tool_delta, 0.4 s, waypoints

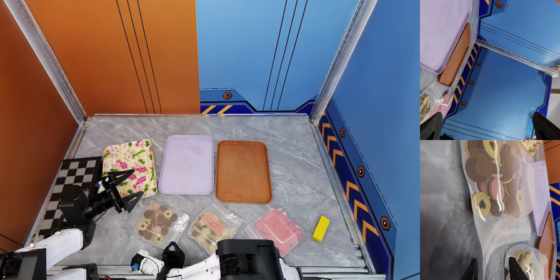R -130 843 241, -11 56 82, 27 -78 57, 32. L -253 714 412, 78 7 62, -16 -94 31, 94. Camera 881, 0 77 64, 100 1 0

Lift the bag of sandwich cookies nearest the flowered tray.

R495499508501498497501 L500500500500500500500
